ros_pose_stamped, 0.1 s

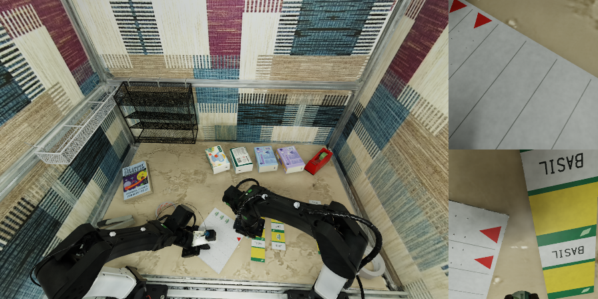R 196 -76 61, -4 -4 -100, -30 -95 5, 12. L 159 83 16, 0 -66 -75, -100 0 -1, 0. Camera -102 -1 834, 69 3 -72, 3 -100 -1
right_pose: {position: {x: 0.1957, y: -0.0761, z: 0.0611}, orientation: {x: 0.988, y: -0.153, z: -0.019, w: 0.022}}
right_gripper: {position: 0.0120}
left_pose: {position: {x: 0.1589, y: 0.0825, z: 0.0158}, orientation: {x: 0.661, y: -0.662, z: 0.251, w: 0.247}}
left_gripper: {position: 0.0000}

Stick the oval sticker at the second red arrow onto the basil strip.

right_pose: {position: {x: 0.1701, y: -0.0977, z: 0.0626}, orientation: {x: 0.998, y: -0.061, z: -0.005, w: 0.006}}
right_gripper: {position: 0.0063}
left_pose: {position: {x: 0.1561, y: 0.0876, z: 0.0102}, orientation: {x: 0.670, y: -0.661, z: 0.236, w: 0.243}}
